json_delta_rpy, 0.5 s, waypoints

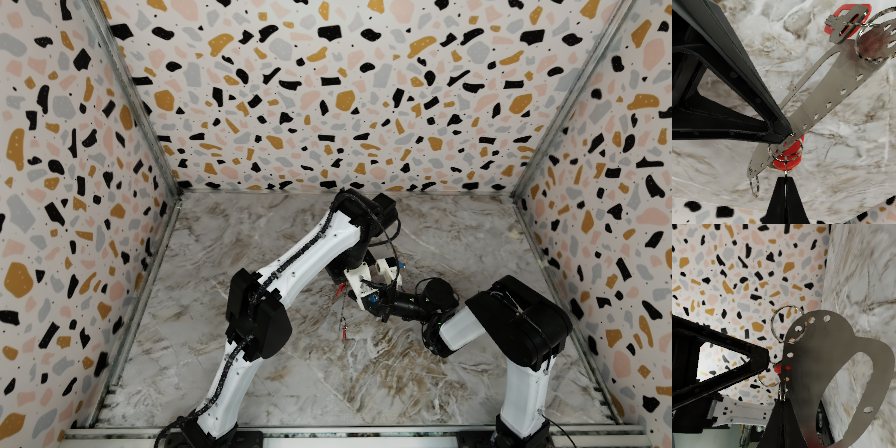R 290 12 138, 20 98 4, 6 3 -100, 2. L 318 38 164, 7 10 -99, -48 88 6, 2. Camera -115 75 875, 64 -2 -77, -1 -100 2

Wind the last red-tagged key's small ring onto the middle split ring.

{"right": {"position": {"x": 1.9, "y": 2.6, "z": 1.2}, "rotation": {"roll": 0.8, "pitch": -0.3, "yaw": 0.9}, "grip": 0.00}, "left": {"position": {"x": 3.3, "y": 0.0, "z": -0.7}, "rotation": {"roll": 1.9, "pitch": -0.3, "yaw": -1.2}, "grip": 0.00}}
